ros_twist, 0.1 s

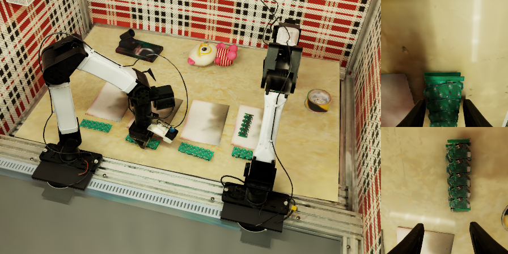R 481 -297 85, 20 5 -98, 16 -99 -2, 57. L 135 92 20, 0 1 -100, -99 12 0, 46. Camera -705 -290 1068, 66 18 -73, 26 -97 0

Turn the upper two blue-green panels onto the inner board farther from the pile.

right_twist: {linear: {x: -0.063, y: 0.036, z: 0.011}, angular: {x: 0.04, y: -0.12, z: -0.12}}
right_gripper: {position: 0.058}
left_twist: {linear: {x: 0.000, y: 0.000, z: 0.000}, angular: {x: 0.00, y: 0.00, z: 0.00}}
left_gripper: {position: 0.045}
